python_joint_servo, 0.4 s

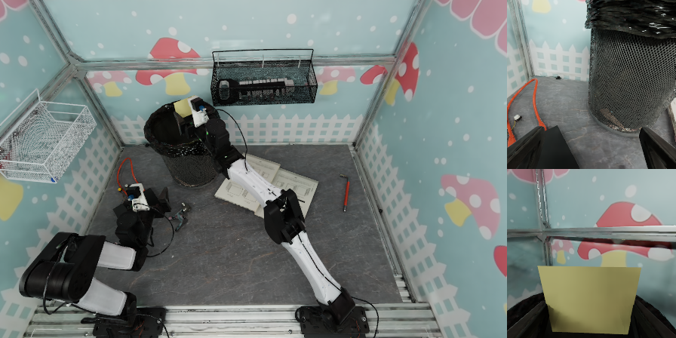R joints 40 148 142 18 0 0, 569 154 347, 77 60 21, 62 -79 0, 74. L joints -6 89 13 73 -7 -6, 374 290 143, 100 3 -7, 3 -99 10, 94. Camera -115 -62 882, 63 -1 -78, -1 -100 0
right.servo_j([0.691, 2.583, 2.486, 0.315, 0.002, -0.001])
right.gripper.move(0.074)
left.servo_j([-0.106, 1.557, 0.225, 1.271, -0.115, -0.097])
left.gripper.move(0.094)

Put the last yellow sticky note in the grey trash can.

right.servo_j([0.701, 2.571, 2.511, 0.305, -0.012, -0.003])
right.gripper.move(0.067)
